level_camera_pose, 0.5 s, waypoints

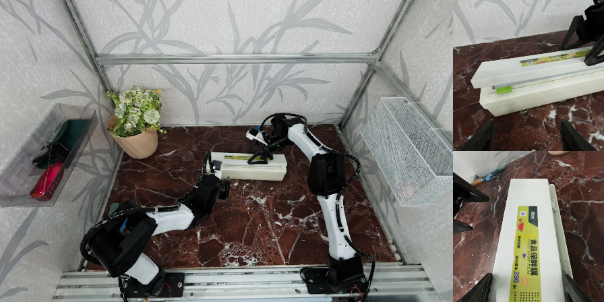R 102 769 597, -83 53 -17, 3 35 94, 73. L -26 763 492, 25 41 88, 96 0 -27, 65. Camera 880, 0 77 63, 100 0 0
R525692399417553483503535594073 L494691373525541588596500473065

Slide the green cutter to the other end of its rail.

R526691398415547475502549587070 L493691373525541588596500473065
